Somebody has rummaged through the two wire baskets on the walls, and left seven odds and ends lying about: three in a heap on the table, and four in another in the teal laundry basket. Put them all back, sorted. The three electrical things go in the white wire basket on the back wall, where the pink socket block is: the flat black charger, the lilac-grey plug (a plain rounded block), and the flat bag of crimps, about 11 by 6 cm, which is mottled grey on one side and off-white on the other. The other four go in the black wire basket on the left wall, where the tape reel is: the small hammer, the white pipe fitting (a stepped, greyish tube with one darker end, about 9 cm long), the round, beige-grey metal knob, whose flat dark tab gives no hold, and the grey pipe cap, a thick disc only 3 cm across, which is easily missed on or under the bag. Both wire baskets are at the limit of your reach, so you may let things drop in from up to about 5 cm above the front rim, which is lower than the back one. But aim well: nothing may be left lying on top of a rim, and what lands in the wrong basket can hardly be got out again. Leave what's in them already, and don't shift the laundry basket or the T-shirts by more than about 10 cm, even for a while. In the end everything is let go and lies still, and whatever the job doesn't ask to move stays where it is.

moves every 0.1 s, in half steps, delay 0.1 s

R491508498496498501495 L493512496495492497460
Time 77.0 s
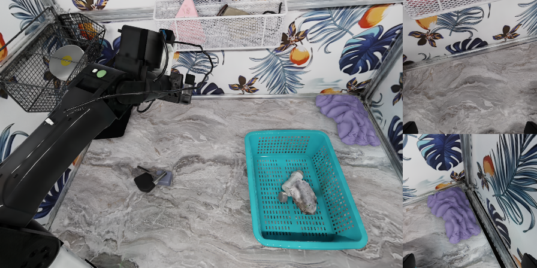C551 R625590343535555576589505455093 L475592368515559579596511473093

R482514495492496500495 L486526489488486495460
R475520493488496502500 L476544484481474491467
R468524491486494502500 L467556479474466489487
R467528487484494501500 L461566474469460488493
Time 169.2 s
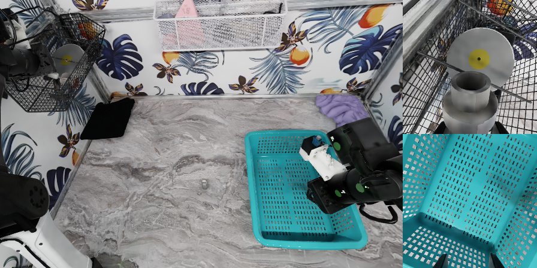C551 R558630305487594530593500537036 L386579382473555579595500532037

L500506500
L500506500
L500506500
L500506500
L502506499
L502506499
L502506499
L502506499
L502506499
L502506499498500501522
L502506499498500501522
L502506499498500501520
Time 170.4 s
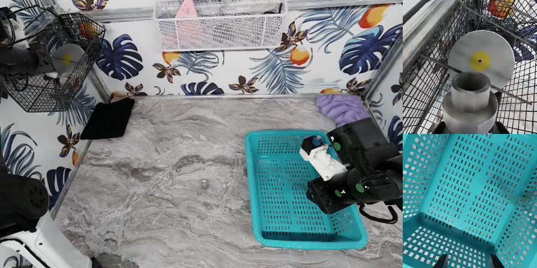C551 R558630305487594530593500537036 L386579382473555579595500532058

L502506499
hold
hold
hold
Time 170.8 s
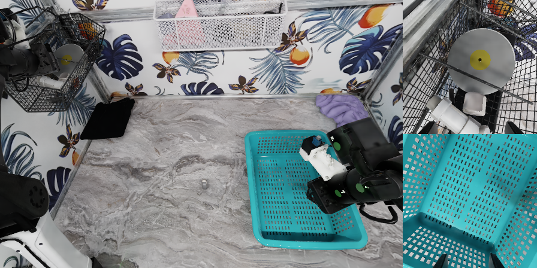C551 R558630305487594530593500537036 L386579382473555579595500532058

hold
L512484476504502501500
L525472451506504500500
L525464451507502502500
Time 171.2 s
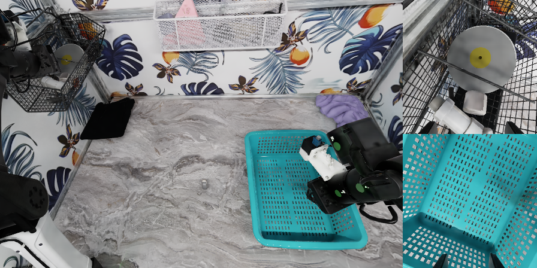C551 R558630305487594530593500537036 L387580381474555579595501531058

L536454437509502502500
L543452433511504501500
L552458424511506501500
L542454444513504502500
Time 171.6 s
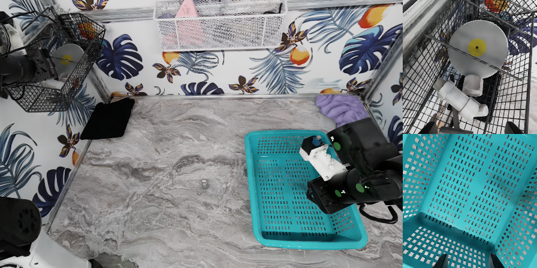C551 R558630305487594530593500537036 L392577371474554580595501530058

L547460446504504501500
L552474445495504497500
L564494433484504494500
L550494437486500496500
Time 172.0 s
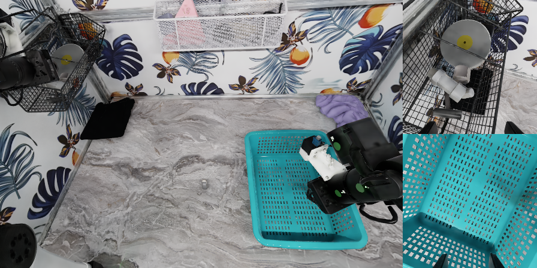C551 R558630305487594530593500537036 L400574364478555581597501525058

L550492429484498496500
L552496424484498496500
L561504417480498496500
L546502430484498496500
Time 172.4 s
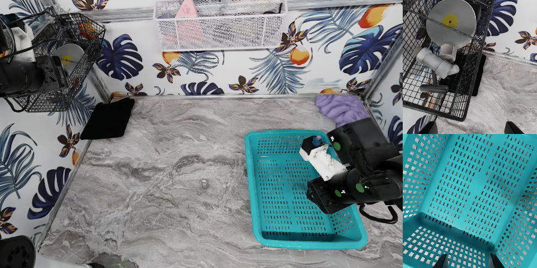C551 R558630305487594530593500537036 L409575357481561577597502522058

L545514434482496497500
L549526440480496496500
L561536438475496495500
L544532445478496496500
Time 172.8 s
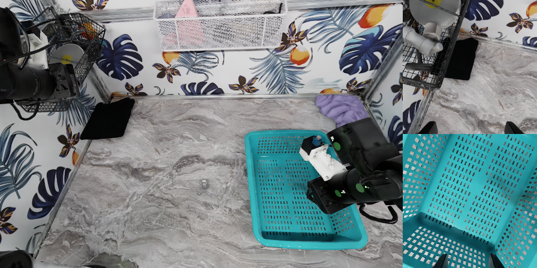C551 R558630305487594530593500537036 L419578350485568572598502519058

L538542453479494498500
L540552459477492499500
L553562459474494497500
L536544466480494497500
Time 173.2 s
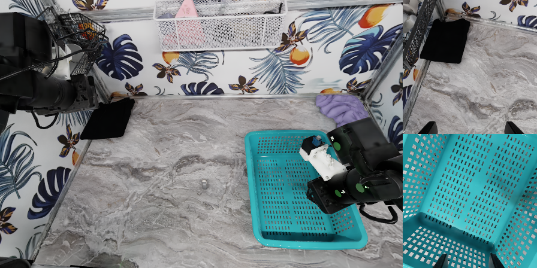C551 R558630305487594530593500537036 L428586346487575564599503517058

L533548469480492497500
L536554473479492498500
L550566473475496499500
L537554477479496500500
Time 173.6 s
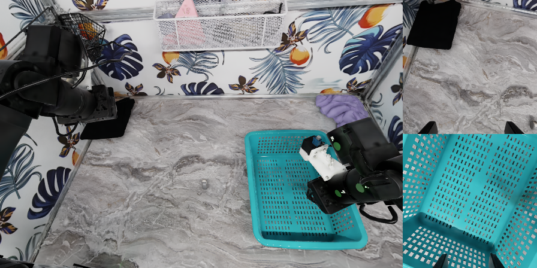C551 R558630305487594530593500537036 L437593343490581558599502515058

L535558477477494501500
L537560478477494501500
L549570475475496501500
L535558479478496502500
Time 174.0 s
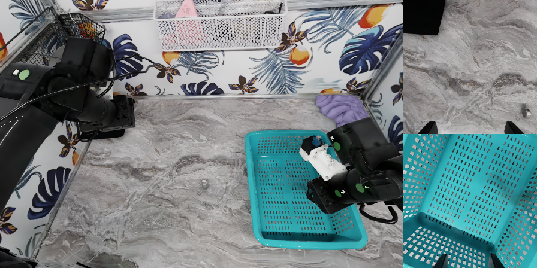C551 R558630305487594530593500537036 L445601342492586551599502513058

L534558480478494502500
L537556478477494501500
L549568475475496499500
L537556477477496501500
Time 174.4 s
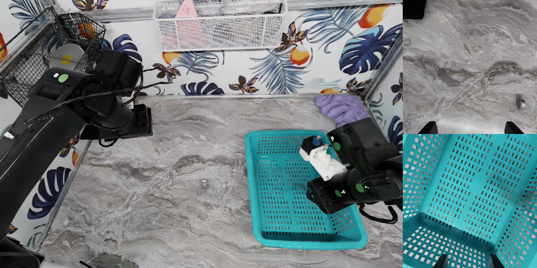C551 R558630305487594530593500537036 L453610340493590543599502512058

L539558476477496501500
L545556476477498499500
L557568475472500498500
L545556476477498499500
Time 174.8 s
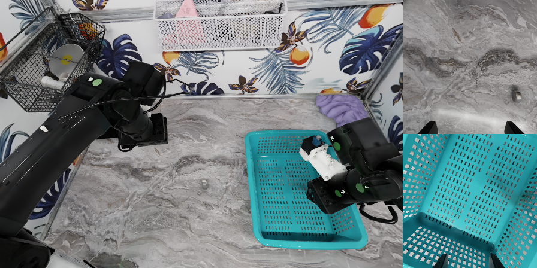C551 R558630305487594530593500537036 L460618339494594534599503511058

L545558476477498499500
L547556476476498497500
L557566475474498497500
L543556477477498499500
